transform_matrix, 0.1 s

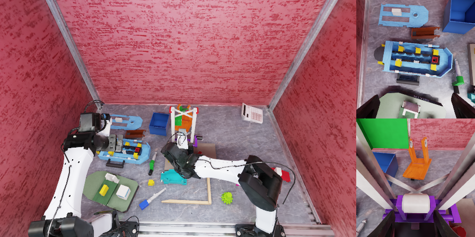R 358 21 144, 89 -3 -45, -2 -100 3, 52. L 298 334 229, 53 0 -85, 1 -100 0, 97. Camera -122 37 898, 65 1 -76, 2 -100 1
right matrix: 0.454 -0.017 0.891 0.358 0.015 -1.000 -0.027 0.021 0.891 0.026 -0.453 0.144; gripper: 0.052
left matrix: 0.846 0.005 0.533 0.298 0.004 -1.000 0.004 0.334 0.533 -0.001 -0.846 0.229; gripper: 0.097

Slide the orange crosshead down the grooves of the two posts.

right matrix: 0.432 -0.020 0.902 0.337 0.001 -1.000 -0.023 0.020 0.902 0.011 -0.431 0.167; gripper: 0.053
left matrix: 0.847 0.005 0.532 0.298 0.004 -1.000 0.003 0.334 0.532 -0.001 -0.847 0.229
